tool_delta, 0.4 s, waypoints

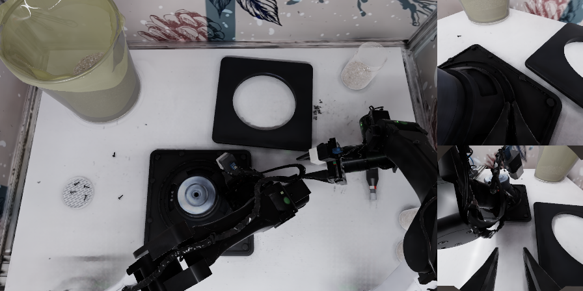R 196 751 187, -88 48 -5, -6 1 100, 41. L 12 808 184, -50 60 63, 78 1 62, 7. Camera 848, -1 95 31, 100 1 0

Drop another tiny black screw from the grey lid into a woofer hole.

R500500500500499500499 L501501499500500501515
